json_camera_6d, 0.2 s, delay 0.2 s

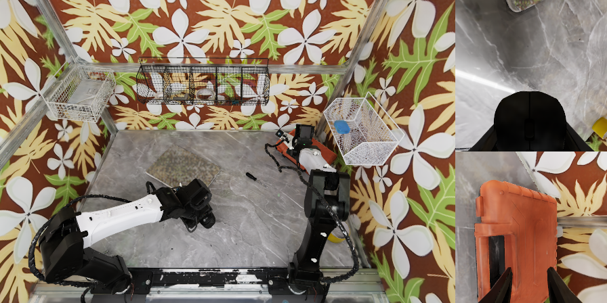R 327 -27 1001, 26 -12 96, 56 -79 -25, 38. L -90 239 816, 32 39 86, 74 -67 3, 57. Camera 882, 1 -63 -78
{"right": {"position": [0.327, -0.027, 1.001], "rotation": [-0.786, -0.603, 0.137, 0.562, -0.789, -0.247], "gripper": 0.038}, "left": {"position": [-0.090, 0.239, 0.816], "rotation": [-0.589, -0.631, 0.505, 0.743, -0.669, 0.029], "gripper": 0.057}}

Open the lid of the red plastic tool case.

{"right": {"position": [0.324, 0.023, 1.027], "rotation": [-0.693, -0.672, 0.263, 0.717, -0.682, 0.144], "gripper": 0.038}, "left": {"position": [-0.090, 0.239, 0.816], "rotation": [-0.588, -0.631, 0.506, 0.743, -0.669, 0.029], "gripper": 0.030}}
